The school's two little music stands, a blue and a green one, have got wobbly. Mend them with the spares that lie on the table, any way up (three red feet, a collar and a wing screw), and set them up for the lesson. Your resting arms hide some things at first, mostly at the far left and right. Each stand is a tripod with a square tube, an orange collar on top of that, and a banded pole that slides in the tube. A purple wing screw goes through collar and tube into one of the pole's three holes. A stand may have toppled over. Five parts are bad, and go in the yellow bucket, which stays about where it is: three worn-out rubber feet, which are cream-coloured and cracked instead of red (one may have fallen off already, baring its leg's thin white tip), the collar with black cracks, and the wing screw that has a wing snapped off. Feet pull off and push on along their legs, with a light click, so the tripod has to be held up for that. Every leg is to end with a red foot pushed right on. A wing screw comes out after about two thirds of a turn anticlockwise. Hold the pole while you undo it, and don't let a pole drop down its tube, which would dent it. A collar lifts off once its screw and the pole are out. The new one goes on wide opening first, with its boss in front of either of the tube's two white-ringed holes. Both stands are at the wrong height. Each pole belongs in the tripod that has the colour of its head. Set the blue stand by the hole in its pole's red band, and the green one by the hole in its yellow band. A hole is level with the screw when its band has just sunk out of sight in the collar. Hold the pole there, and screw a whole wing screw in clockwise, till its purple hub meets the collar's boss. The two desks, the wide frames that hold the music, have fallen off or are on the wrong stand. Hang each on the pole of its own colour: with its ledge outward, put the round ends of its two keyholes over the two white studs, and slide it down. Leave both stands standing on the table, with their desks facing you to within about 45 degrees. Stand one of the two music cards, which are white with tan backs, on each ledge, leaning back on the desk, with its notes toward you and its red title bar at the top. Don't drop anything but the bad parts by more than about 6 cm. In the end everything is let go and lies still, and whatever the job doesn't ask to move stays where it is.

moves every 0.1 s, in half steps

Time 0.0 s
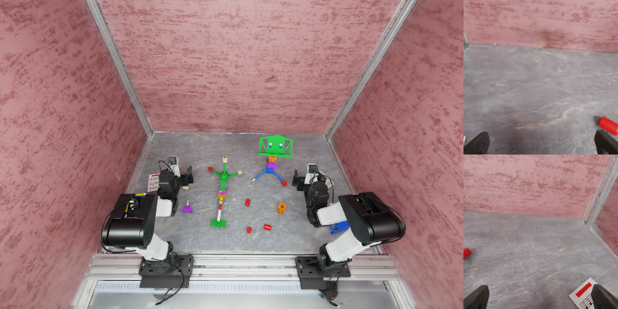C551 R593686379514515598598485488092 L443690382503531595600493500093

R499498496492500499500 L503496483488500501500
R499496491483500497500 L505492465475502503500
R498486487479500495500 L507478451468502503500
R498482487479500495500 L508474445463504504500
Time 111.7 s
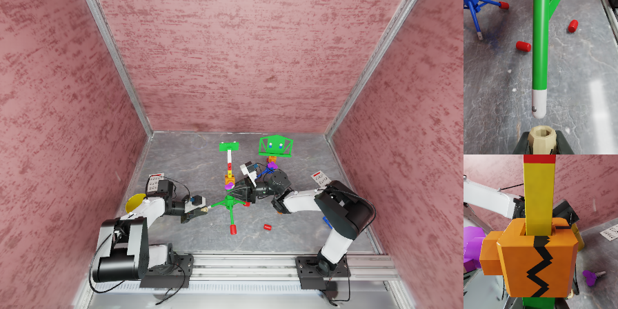C551 R498663336401495487486549586020 L476698331584552514512507401022

L487502502508504494490
L488498504507504493490
L488498504507504493490
L494494502506504491490
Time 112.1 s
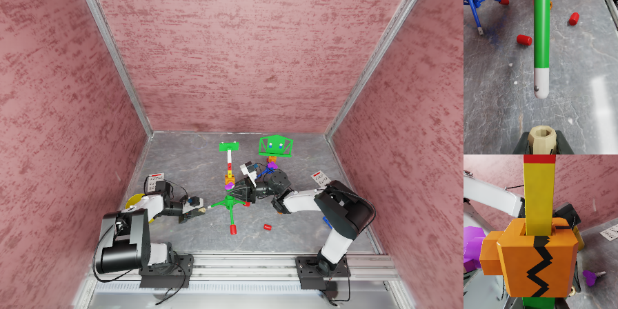C551 R498663336401495487486549586020 L473700332584552515511509401022

L500490500506504491490
L503488500503502490490
L503488500503500490490
L503488500500500490490
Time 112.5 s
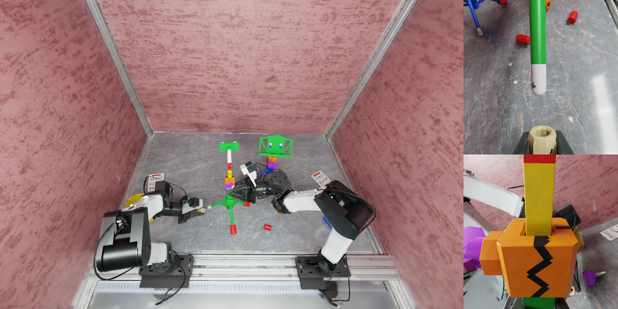C551 R498663336401495487486549586020 L473700332584552514510511401022

L503488500500500490490
L503490500501500492490
L503492500501500494490
L503494500
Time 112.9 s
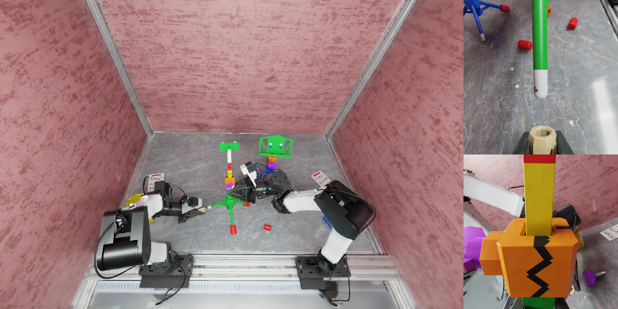C551 R498663336401495487486549586020 L474699332586549515511511401022

hold
hold
hold
hold
L479496495493498510490
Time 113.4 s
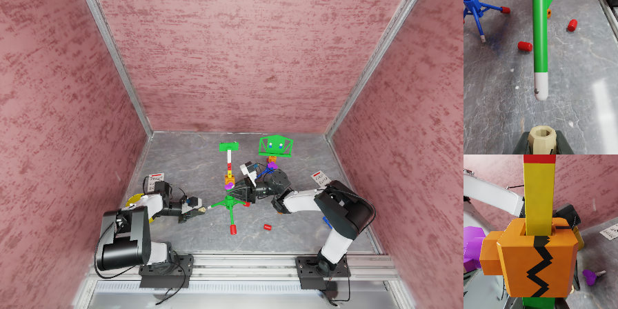C551 R498663336401495487486549586020 L474699332586548515511510401022

L460492492486496522490
L433484488481492535490
L419486479477494548490
L439496469479498539490
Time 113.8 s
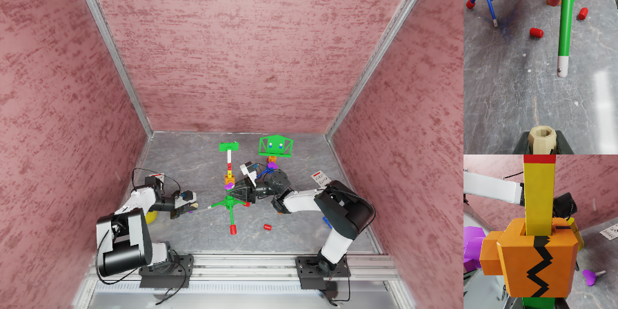C551 R498663336401495487486549586020 L464693335578559518516509402022

L439498469477498541490
L432496472477496543490
L436494482483496539490
L429488486484496540490
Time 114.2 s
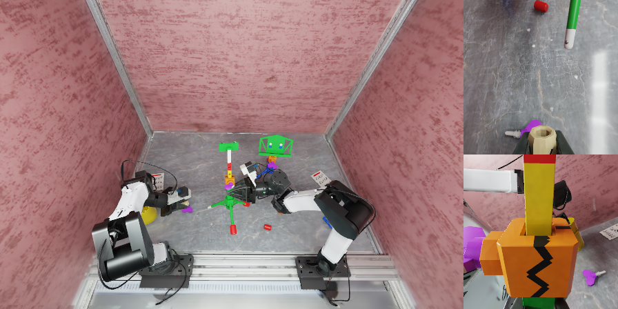C551 R498663336401495487486549586020 L455690334567572517519506402022

L424488483481496543490
L434490486483496539490
L428488488484494540490
L422490484481492543490
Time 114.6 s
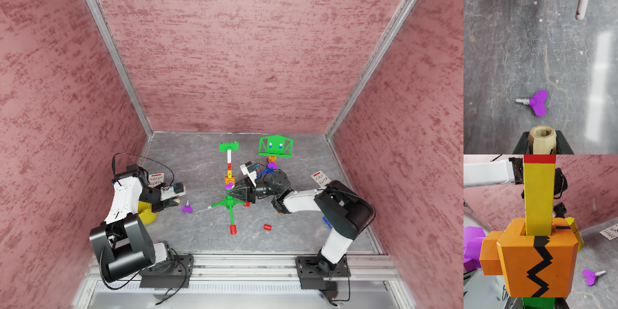C551 R498663336401495487486549586020 L445686336553583517522506403022

L431490485482492537490
L423486488482492540490
L419488486478490542490
L428492488480490538490
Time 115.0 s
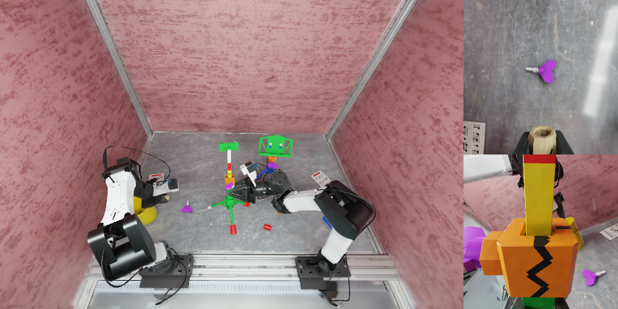C551 R498663336401495487486549586020 L435681337537591516524507403022

L420494488479488539490
L412496486477486541490
L419498489479486537490
L416506486481484535490
